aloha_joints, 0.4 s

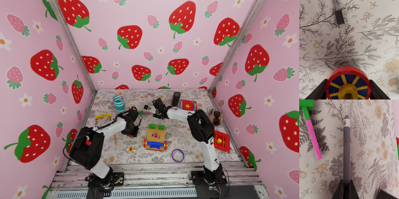R joints 37 126 88 -14 16 -44, 473 -15 49, 65 14 -75, 74 -32 59, 10. L joints -27 91 56 -43 -2 -12, 273 173 47, 19 -5 -98, -25 -97 1, 59. Camera -132 66 863, 67 -2 -74, -2 -100 1
[-0.479, 1.595, 0.970, -0.748, -0.040, -0.213, 0.61, 0.648, 2.192, 1.542, -0.237, 0.285, -0.770, 0.10]

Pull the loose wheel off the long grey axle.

[-0.481, 1.607, 0.962, -0.734, -0.042, -0.220, 0.19, 0.648, 2.200, 1.533, -0.222, 0.283, -0.772, 0.00]
